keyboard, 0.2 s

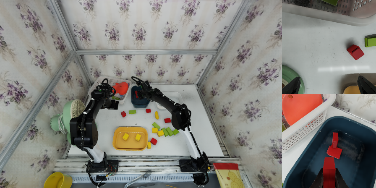R -2 778 653, -38 71 59, 84 0 54, 15. L -227 748 489, 1 97 26, 100 0 -4, 89. Camera 889, 1 77 64, 100 -1 0

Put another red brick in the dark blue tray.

R> d2 f11 w1 k1 l1 x15
